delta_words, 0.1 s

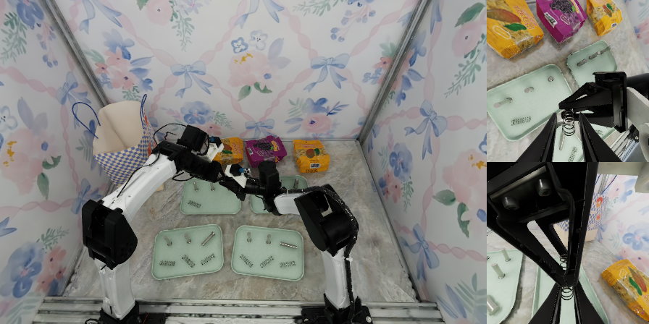R -98 726 522, -95 13 28, 26 -16 95, 17. L -109 692 521, 47 84 28, 83 -31 -46, 32. Camera 878, -3 76 64, 100 3 0

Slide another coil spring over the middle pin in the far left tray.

R up 4 tipnear 14 cw 2 tipleft 5 close 17 L right 1 up 2 away 4 cw 1 open 1
